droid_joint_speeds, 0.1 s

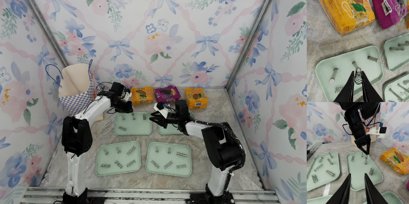R joints 18 105 56 25 -52 -19, 396 -40 156, 29 92 -25, 95 -31 -3, 31. L joints -18 128 112 -49 16 -7, 493 98 97, 29 -38 -88, -29 -91 30, 16. Camera -103 -56 878, 64 1 -76, -3 -100 -3

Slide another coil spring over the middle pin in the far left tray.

[0.00, 0.00, 0.00, 0.00, 0.00, 0.00, 0.66, -0.02, -0.05, -0.09, 0.09, -0.02, 0.70, 1.00]
